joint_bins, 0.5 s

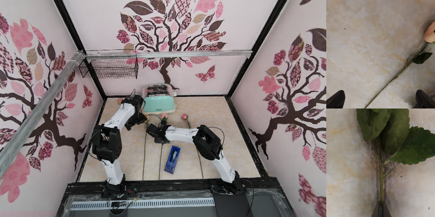R joints 57 130 95 -43 22 59, 311 55 19, 41 -4 -91, -9 -100 1, 3. L joints -14 107 90 -69 -6 -49, 358 234 129, 11 9 -99, 58 -81 0, 88. Camera -128 70 884, 64 -2 -77, -3 -100 0

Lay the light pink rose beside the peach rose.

128 127 126 129 129 127 74 128 128 128 128 128 128 235
